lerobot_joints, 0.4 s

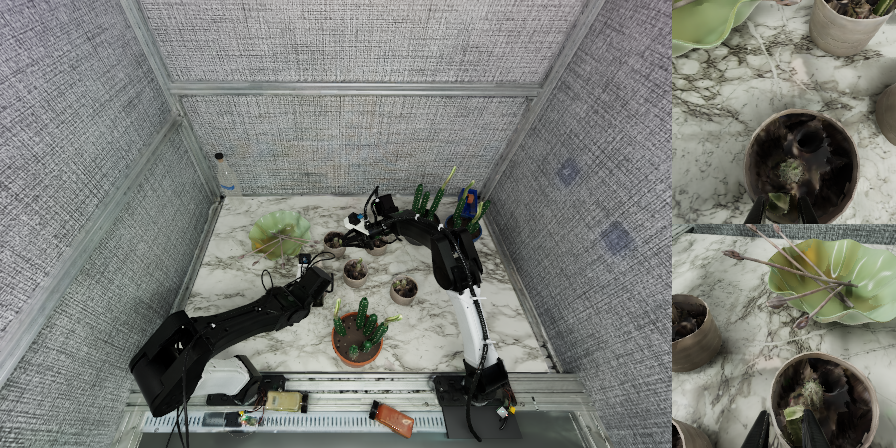R joints 22 139 107 -28 -62 -57, 443 35 85, -11 90 -42, 99 12 1, 21. L joints -44 74 35 -17 -26 -36, 267 151 84, 66 -3 -75, -1 -100 3, 20. Camera -134 70 876, 64 0 -77, 0 -100 1
{"right_j1.pos": 22.2, "right_j2.pos": 139.1, "right_j3.pos": 107.4, "right_j4.pos": -27.7, "right_j5.pos": -61.6, "right_j6.pos": -56.8, "right_grip.pos": 22, "left_j1.pos": -44.4, "left_j2.pos": 73.8, "left_j3.pos": 35.0, "left_j4.pos": -17.2, "left_j5.pos": -26.3, "left_j6.pos": -35.5, "left_grip.pos": 21}

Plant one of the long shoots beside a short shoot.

{"right_j1.pos": 21.6, "right_j2.pos": 135.2, "right_j3.pos": 109.0, "right_j4.pos": -31.7, "right_j5.pos": -60.6, "right_j6.pos": -55.6, "right_grip.pos": 23, "left_j1.pos": -44.7, "left_j2.pos": 69.2, "left_j3.pos": 42.4, "left_j4.pos": -29.5, "left_j5.pos": -25.1, "left_j6.pos": -34.3, "left_grip.pos": 23}
